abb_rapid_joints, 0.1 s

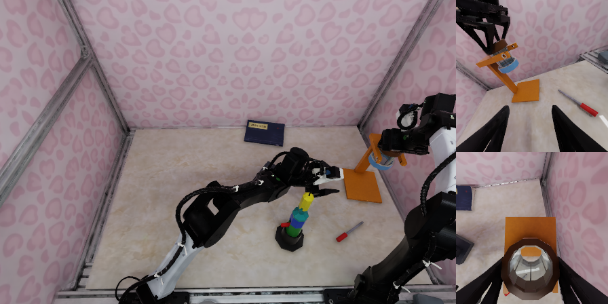R joints -24 103 109 -66 -7 -13, 409 -462 255, 49 -9 -87, -16 -99 1, 73. L joints -52 135 104 14 34 31, 326 -269 178, 4 -97 -24, -93 5 -36, 65. Camera -108 85 871, 63 -1 -78, -1 -100 0
T_ROB_R: MoveAbsJ [-23.6,102.9,108.6,-65.8,-6.7,-12.8], vmax, fine, tool0;
T_ROB_R: g_MoveTo 72.9;
T_ROB_L: MoveAbsJ [-52.3,134.5,103.9,14.4,34.3,31.2], vmax, fine, tool0;
T_ROB_L: g_MoveTo 65.4;

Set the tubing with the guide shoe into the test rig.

T_ROB_R: MoveAbsJ [-23.9,102.6,107.0,-64.9,-6.8,-13.3], vmax, fine, tool0;
T_ROB_R: g_MoveTo 31.7;
T_ROB_L: g_MoveTo 66.0;
